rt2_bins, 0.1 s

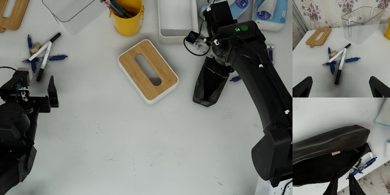R 443 -241 101, 16 -29 -94, 80 -51 30, 16. L 383 304 107, 93 5 -37, 0 -99 -13, 89. Camera 153 6 868, 23 -2 -97, 0 -100 2

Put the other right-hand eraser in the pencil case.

0 128 124 128 132 126 115 209 128 128 128 128 128 128 0
